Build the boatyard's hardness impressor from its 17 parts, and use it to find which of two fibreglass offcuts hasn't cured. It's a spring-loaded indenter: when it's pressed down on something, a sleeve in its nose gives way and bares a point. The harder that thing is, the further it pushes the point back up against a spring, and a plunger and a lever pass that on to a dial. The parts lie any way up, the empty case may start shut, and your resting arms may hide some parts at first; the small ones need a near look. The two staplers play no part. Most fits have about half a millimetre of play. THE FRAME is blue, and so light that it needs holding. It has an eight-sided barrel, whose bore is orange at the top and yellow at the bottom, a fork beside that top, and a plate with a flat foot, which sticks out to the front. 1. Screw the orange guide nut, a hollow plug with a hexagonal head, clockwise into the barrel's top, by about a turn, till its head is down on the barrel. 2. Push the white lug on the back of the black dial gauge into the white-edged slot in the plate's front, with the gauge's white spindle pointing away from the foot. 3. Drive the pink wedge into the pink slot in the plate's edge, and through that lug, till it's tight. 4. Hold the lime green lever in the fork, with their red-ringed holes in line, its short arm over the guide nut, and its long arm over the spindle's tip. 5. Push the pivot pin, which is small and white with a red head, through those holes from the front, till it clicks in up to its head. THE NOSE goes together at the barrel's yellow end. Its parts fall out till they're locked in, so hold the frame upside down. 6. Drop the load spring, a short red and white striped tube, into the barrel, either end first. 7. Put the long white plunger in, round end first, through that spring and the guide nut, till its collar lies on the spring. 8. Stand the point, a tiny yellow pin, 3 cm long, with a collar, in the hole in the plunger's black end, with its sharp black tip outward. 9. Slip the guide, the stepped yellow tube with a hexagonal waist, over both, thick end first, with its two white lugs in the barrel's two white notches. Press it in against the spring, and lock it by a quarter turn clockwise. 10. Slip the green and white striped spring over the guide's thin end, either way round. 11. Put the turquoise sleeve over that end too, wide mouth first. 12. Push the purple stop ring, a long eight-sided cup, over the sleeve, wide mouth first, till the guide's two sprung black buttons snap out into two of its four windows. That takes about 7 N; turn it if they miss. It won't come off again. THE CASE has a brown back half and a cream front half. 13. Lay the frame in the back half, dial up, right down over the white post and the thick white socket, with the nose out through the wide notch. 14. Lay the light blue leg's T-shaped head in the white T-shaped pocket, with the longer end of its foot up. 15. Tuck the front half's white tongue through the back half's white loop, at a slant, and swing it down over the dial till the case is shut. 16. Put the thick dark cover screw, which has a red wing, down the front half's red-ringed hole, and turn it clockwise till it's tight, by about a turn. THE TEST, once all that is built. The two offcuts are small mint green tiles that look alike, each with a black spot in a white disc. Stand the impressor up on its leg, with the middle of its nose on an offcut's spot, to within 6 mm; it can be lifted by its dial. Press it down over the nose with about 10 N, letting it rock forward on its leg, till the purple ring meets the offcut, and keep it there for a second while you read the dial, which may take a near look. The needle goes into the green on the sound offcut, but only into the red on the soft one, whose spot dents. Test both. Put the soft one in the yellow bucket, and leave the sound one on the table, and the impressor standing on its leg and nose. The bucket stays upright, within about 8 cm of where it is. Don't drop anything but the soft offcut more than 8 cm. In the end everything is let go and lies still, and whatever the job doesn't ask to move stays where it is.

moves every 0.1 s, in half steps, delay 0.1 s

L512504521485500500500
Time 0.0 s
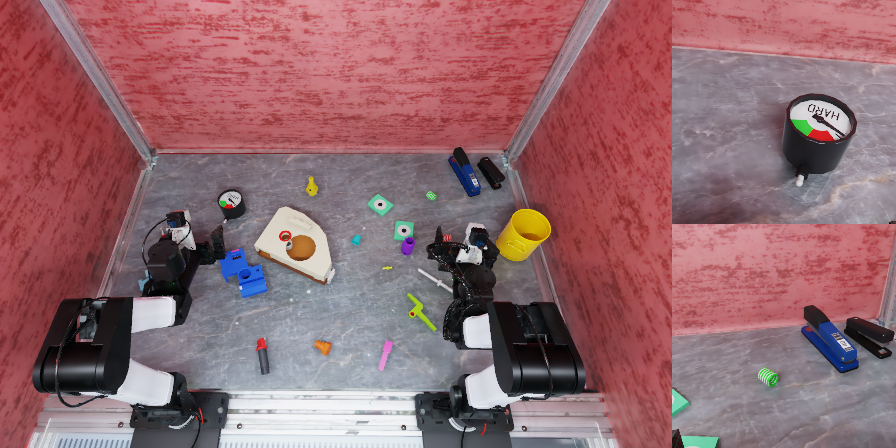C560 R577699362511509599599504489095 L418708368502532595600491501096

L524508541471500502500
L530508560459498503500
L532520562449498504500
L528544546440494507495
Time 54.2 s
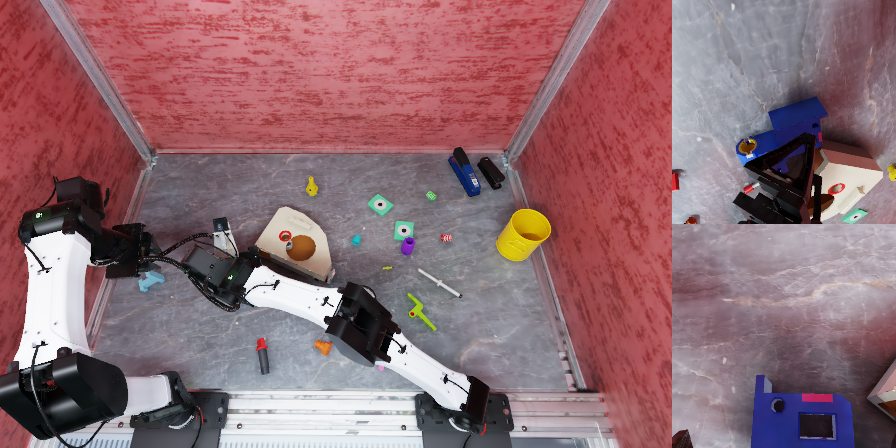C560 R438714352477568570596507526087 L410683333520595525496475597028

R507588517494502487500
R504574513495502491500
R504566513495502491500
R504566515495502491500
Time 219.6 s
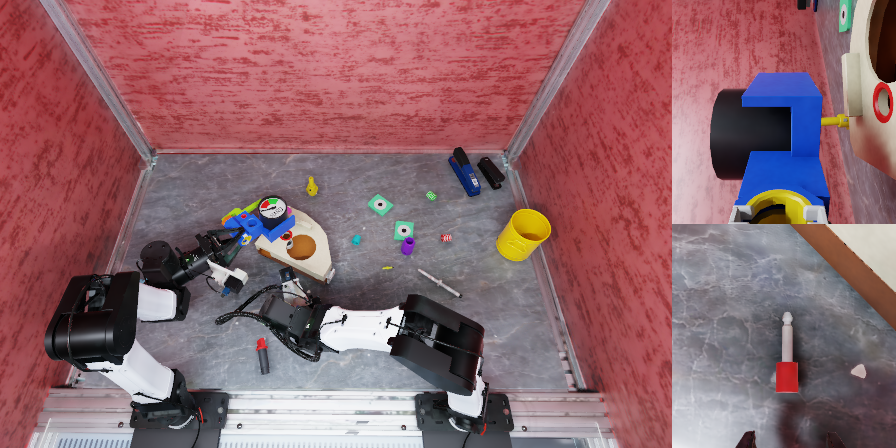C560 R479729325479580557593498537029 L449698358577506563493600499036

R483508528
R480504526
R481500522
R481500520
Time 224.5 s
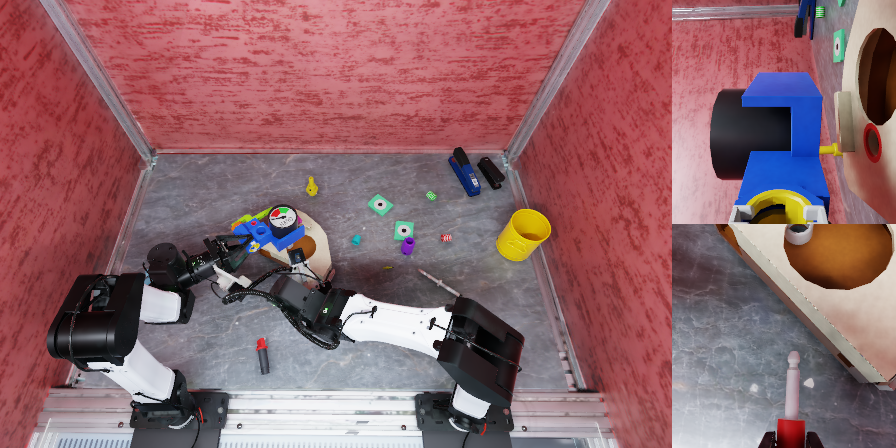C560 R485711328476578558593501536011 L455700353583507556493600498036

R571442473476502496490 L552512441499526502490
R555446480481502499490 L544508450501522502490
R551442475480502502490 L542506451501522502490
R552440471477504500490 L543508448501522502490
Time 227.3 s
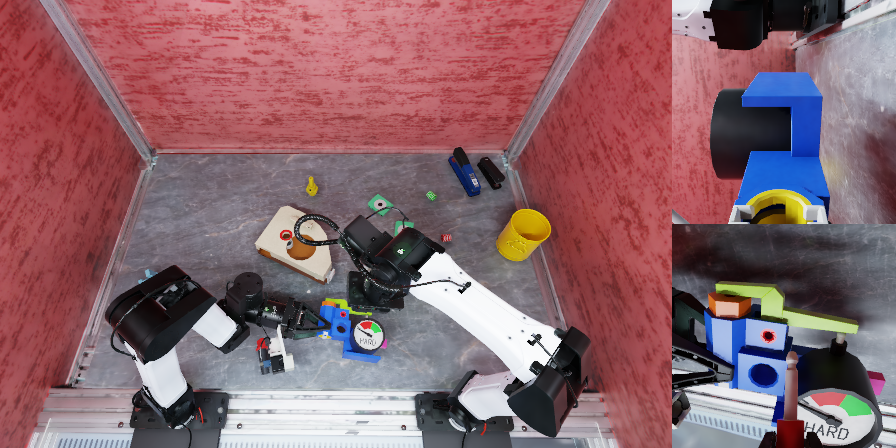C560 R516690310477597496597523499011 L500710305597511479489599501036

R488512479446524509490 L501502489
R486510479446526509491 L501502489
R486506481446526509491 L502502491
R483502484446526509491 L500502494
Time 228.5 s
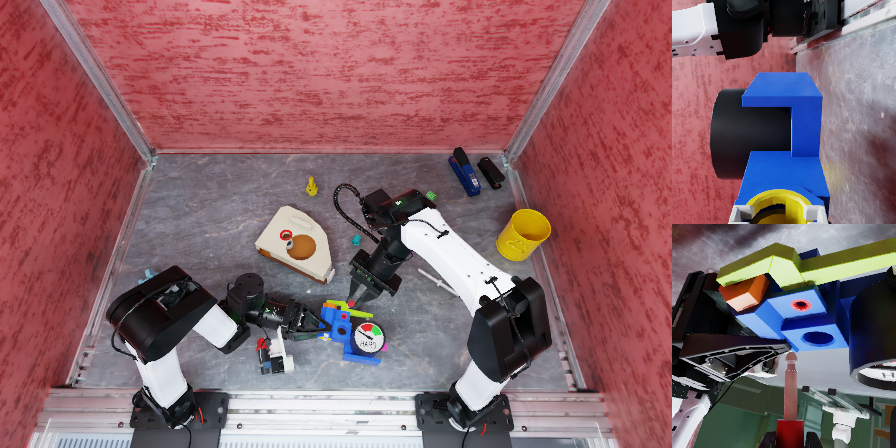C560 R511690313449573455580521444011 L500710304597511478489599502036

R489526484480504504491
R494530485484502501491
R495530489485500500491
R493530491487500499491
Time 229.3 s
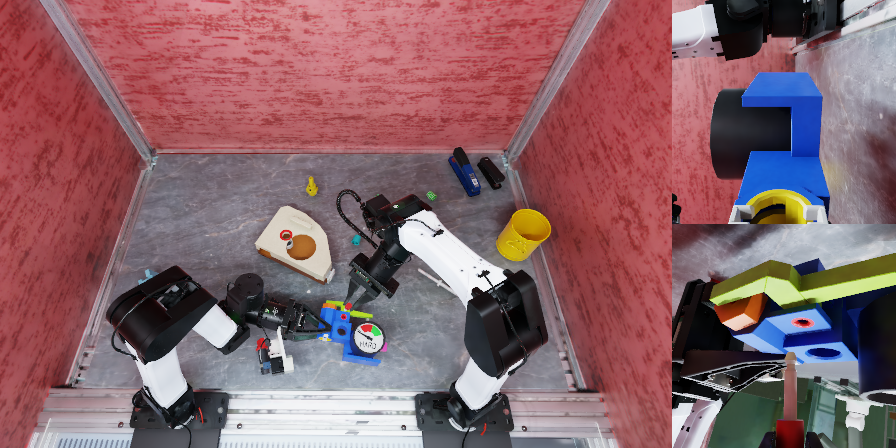C560 R510694312446570453578520440011 L500711304597511478489599502036

R495520489487500499491
R497518488487500498491
R499518488487500498491
R498518486485500498491
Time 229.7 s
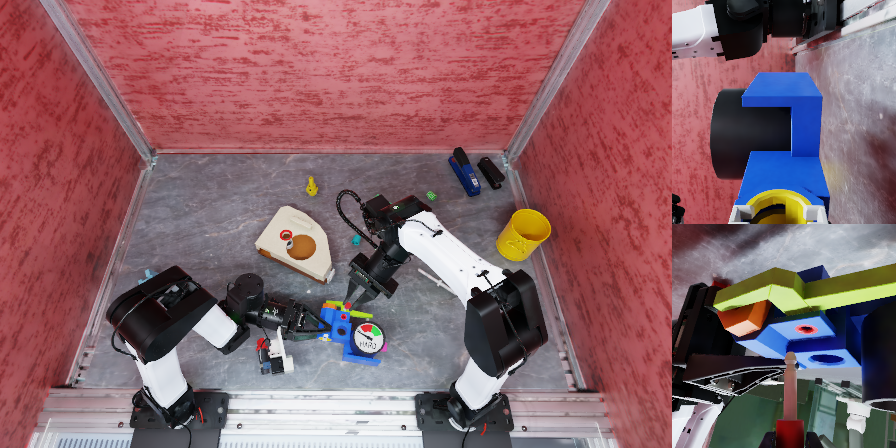C560 R510695313446569453578520440011 L500711304597511478489599502036

R499516488487500498491
R500508492491500498491
R500500494
R500498494
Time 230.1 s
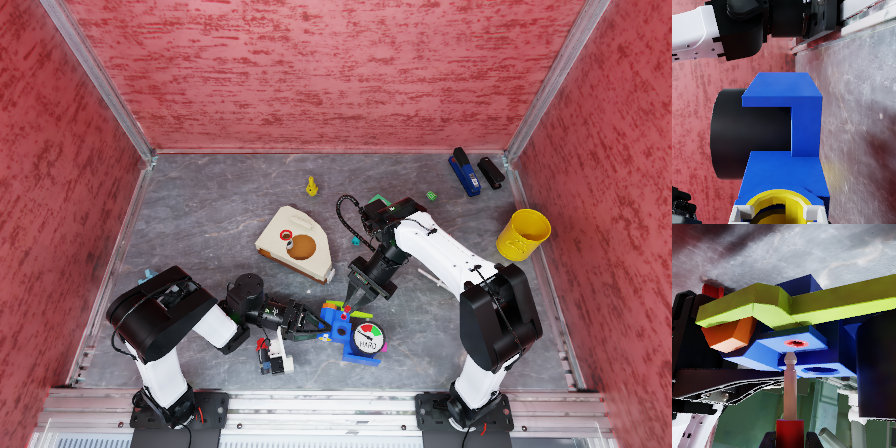C560 R509697312446567450577516439011 L500711304597511478489599502036

R501498496
R501500496
R501498496
hold
hold
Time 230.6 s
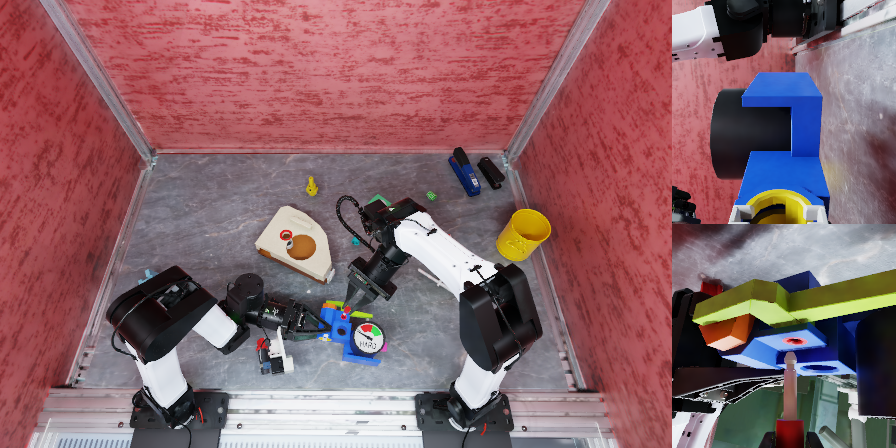C560 R509697312446567449578516439011 L500711304597511478489599502036

hold
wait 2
R498506501499500496490
R496510499497500490490
R496510499497500490490
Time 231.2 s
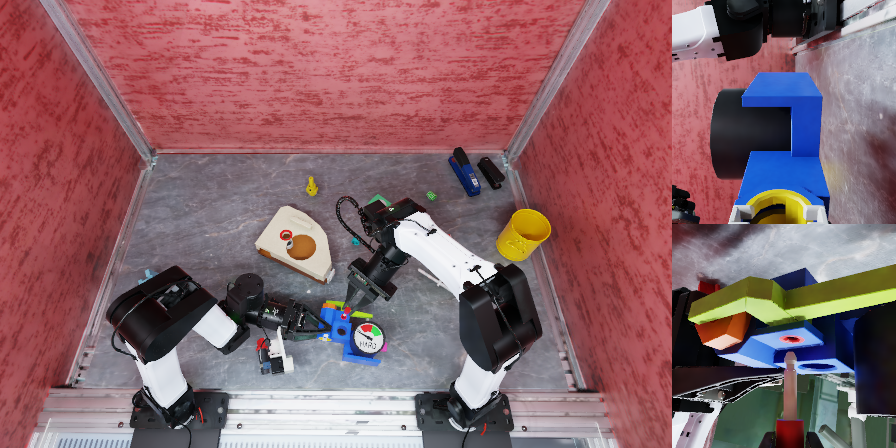C560 R509697311447567448578515439011 L500711304597511478489599502036

R499508502498500492490
R502504508
R503502510
R503502510
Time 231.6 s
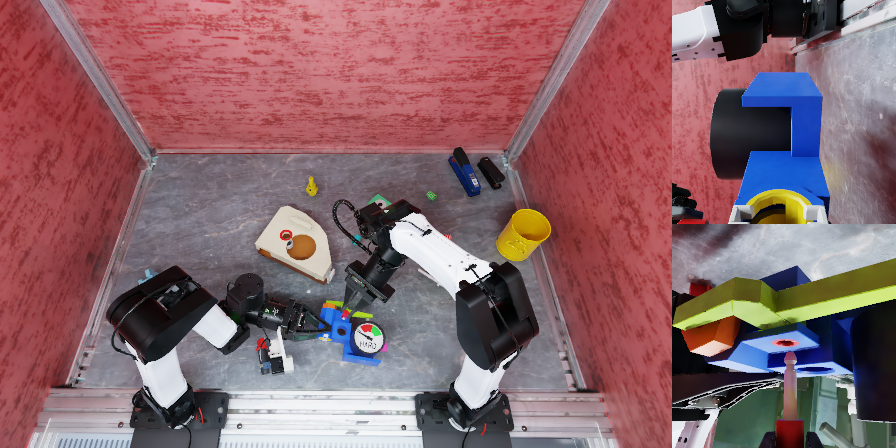C560 R509698310448567446578511439011 L500711304597511478489599502036

R501502510
R501502510
R502502508
R501502504
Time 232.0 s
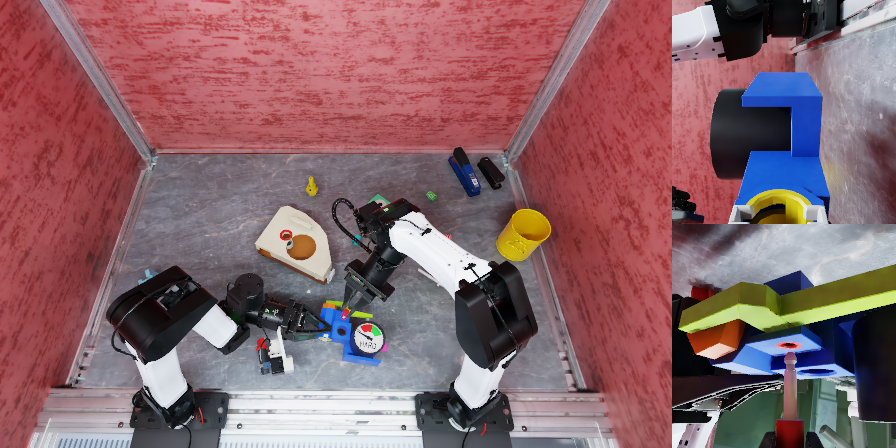C560 R509698311449568447578511439011 L500711304597511478489599502036

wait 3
R501500504
R502500506502502499490
R502500506
R501500504
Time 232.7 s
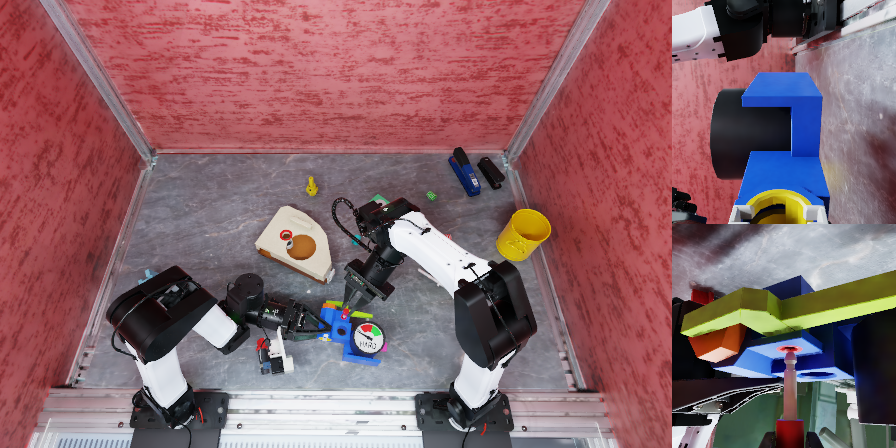C560 R509698311450568447578511439011 L500711304597511478489599502036

hold
hold
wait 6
R498502501
R498504501
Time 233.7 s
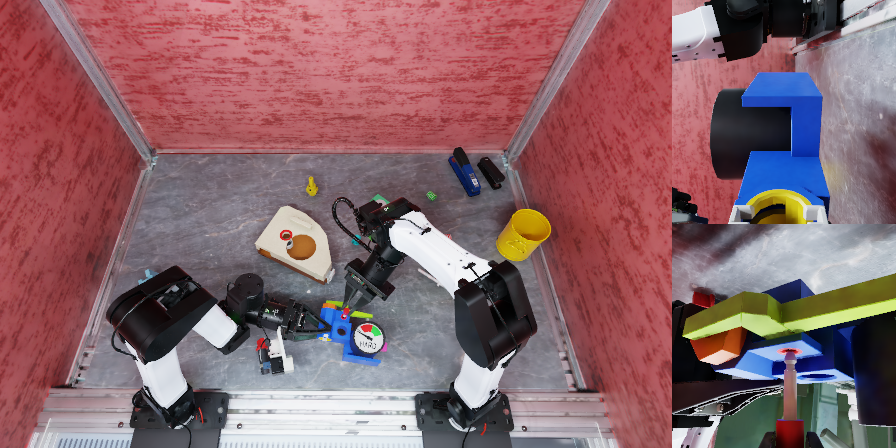C560 R509698311449569448578511439011 L500711304597511478489599502036

R499506498
R499508496
R498510494
R498512492
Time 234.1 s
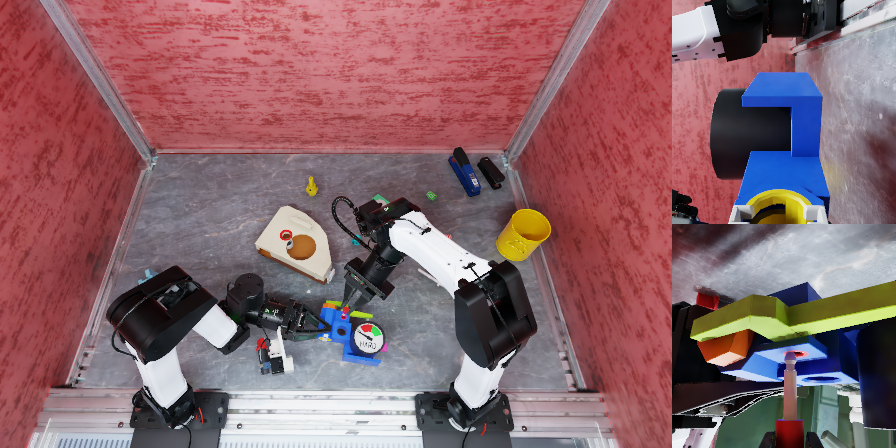C560 R509699312449569449578512438011 L500711304597511478489599501036

R500514492
R500516492
R498516494
R498518492 L501496502
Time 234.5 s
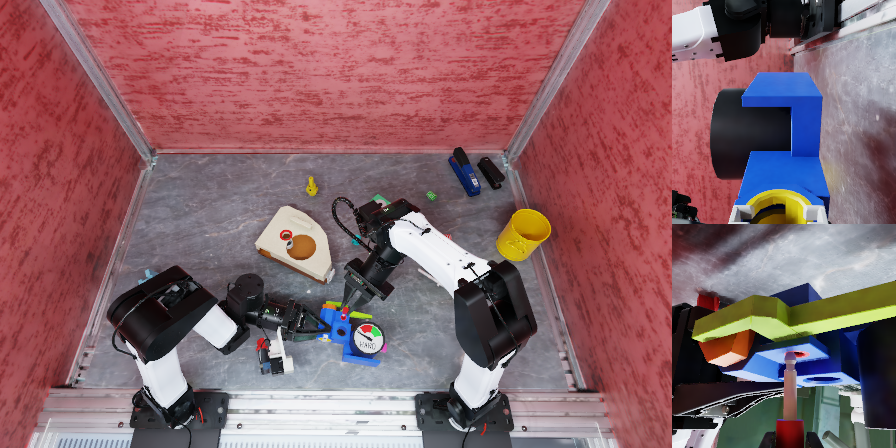C560 R508699312449569449578512438011 L500711304597512477488599501036

R498518494 L501496502
R498518494 L501496502
R500516494 L502494501
R500516494 L502494501
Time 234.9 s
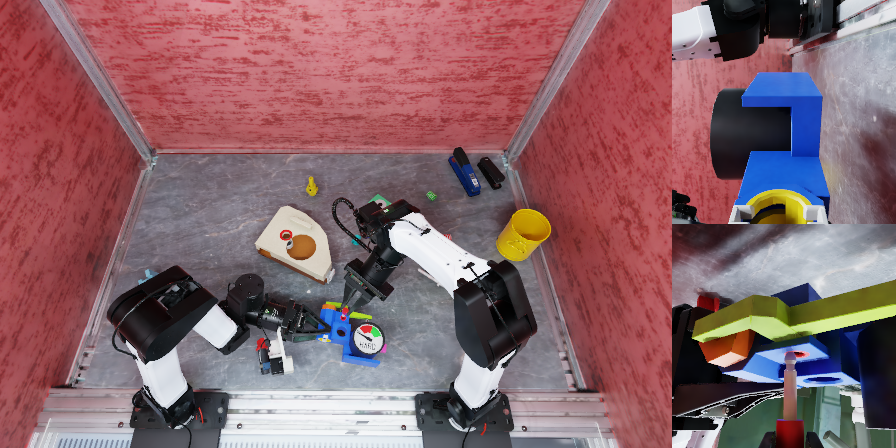C560 R508700312448569449577512438011 L500712304597512477487599500036

R500516494 L502494501
R500514494 L502492501
R501512496 L503492503
R501510498 L503490503505500496490
R501508498 L503488503507500496490
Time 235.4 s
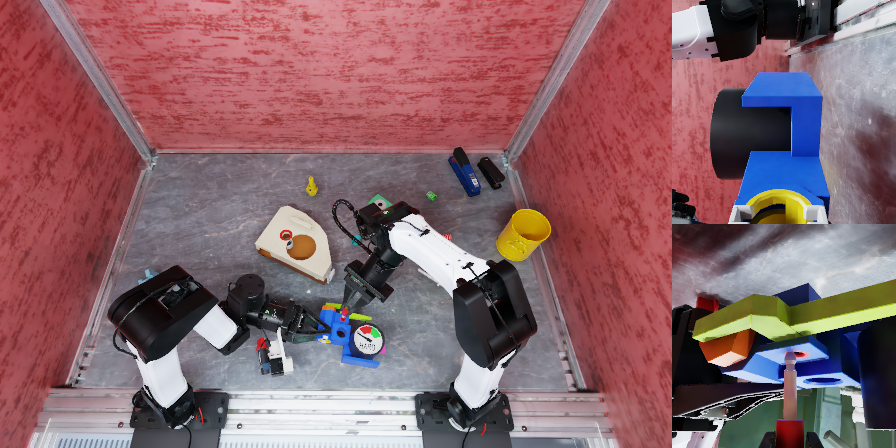C560 R508701312448568449577512437011 L500712303596513477486599498036

R501506498 L504488505507500496490
R501506498 L504488505507500496490
R516482512505498495490 L503488503507500496490
R530460525510498491490 L503488503507500496490
R541436536514498490490 L503488503505500496490
R551426541515498487490
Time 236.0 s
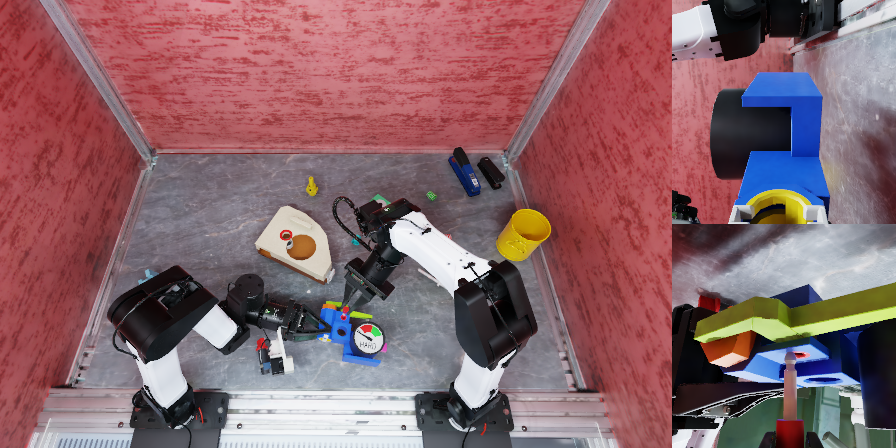C560 R509698314449570450577513438011 L500710304597511478489599503036

R541444528507498490490 L497510497493500504490
R528466511500496492490 L494524493486500510490
R517484495492496494490 L494526493486500510490
R512492492493498496490 L494526493486500510490
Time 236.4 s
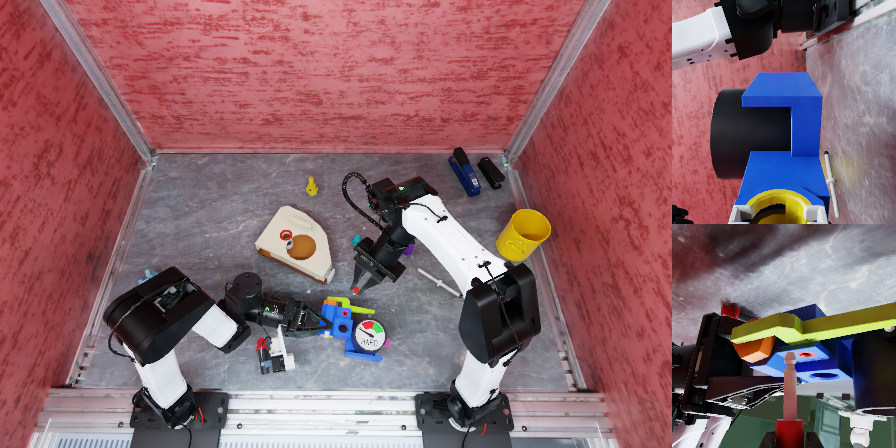C560 R514691320452576457578515439011 L501708305597509478492599507036

R509488493 L494522493488500508490
R505484495 L495518495491500507490
R505484495 L496514495493500504490
R505484495 L498510499495500504490
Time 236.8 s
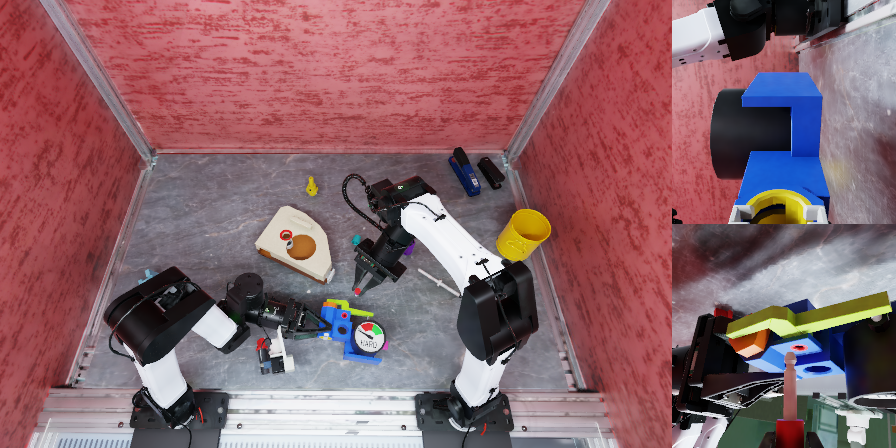C560 R515692320453576455579512439011 L500710304597511478489599503036

R503486497 L498506499
R501488498
R499492498
R499496498
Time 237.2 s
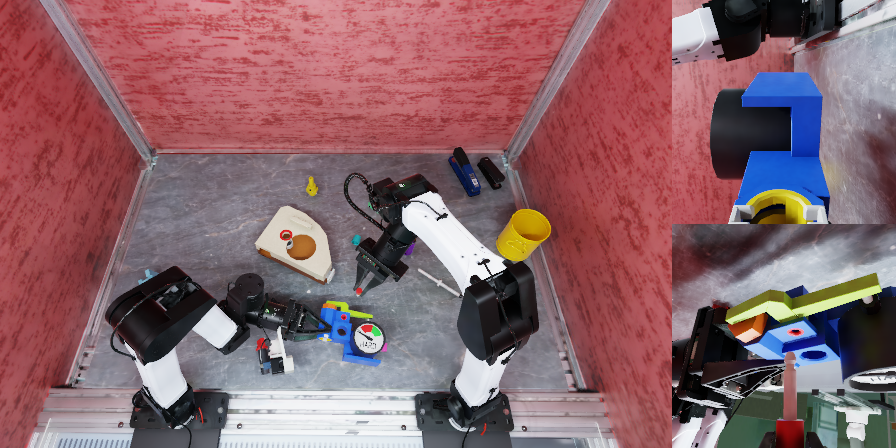C560 R515690319454576454579512439011 L500711304597512478488599501036

hold
hold
hold
R485510485495500504490
R477518471491498507490
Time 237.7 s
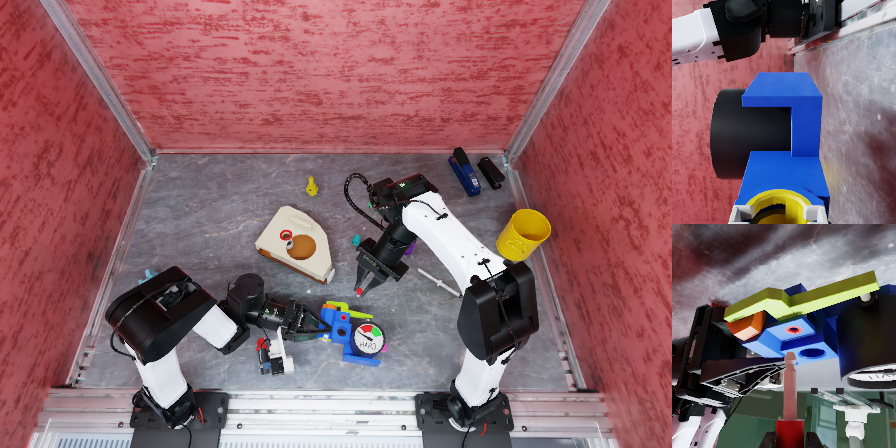C560 R515690319453576454579511439011 L500711304597512477488599501036

R474524466490498507490
R471524465491498507490
R471518471496500507490
R474514476496500507490
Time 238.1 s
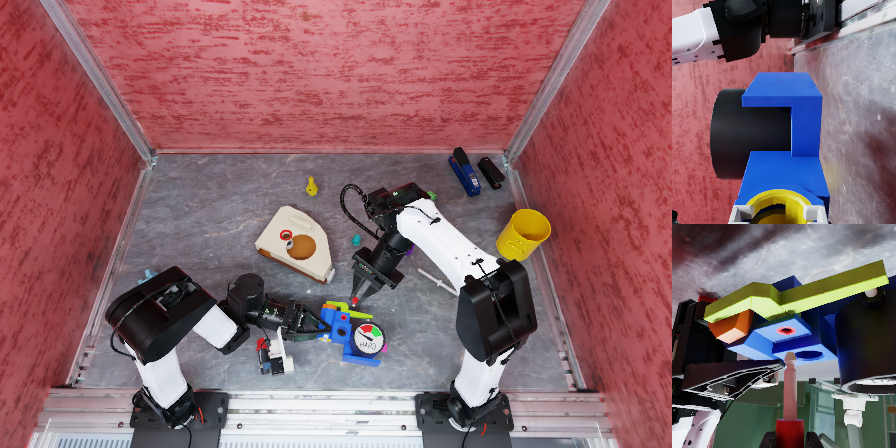C560 R513694315453572449579509440011 L500711304597512477488599501036

R477510479498500507490
R480506483500500508490
R485506484500500506490
R488506487
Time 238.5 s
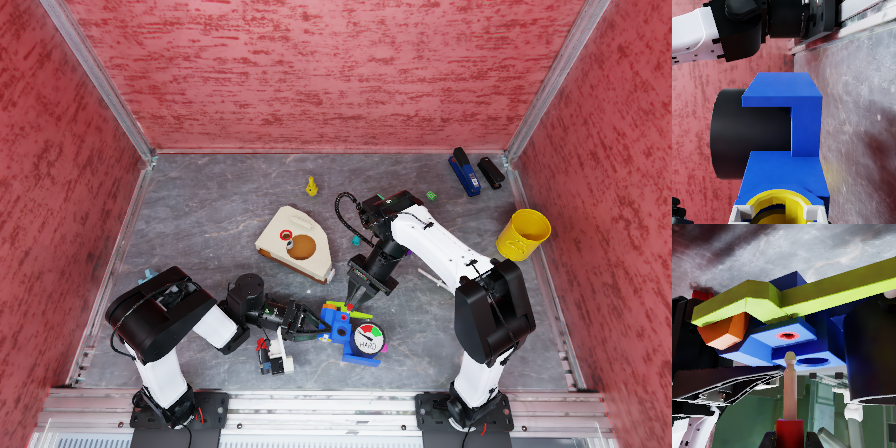C560 R511696312451569447579509440011 L500711304597512477488599501036

R489506491
R491510490
R491512490
R493508491
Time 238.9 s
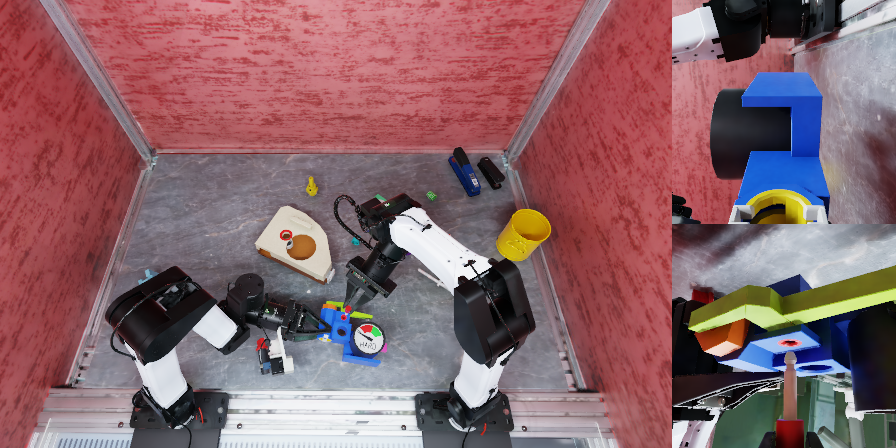C560 R510698312450568447579510439011 L500711304597512477488599501036

R494502493
R494500493
R495500491
R495500491
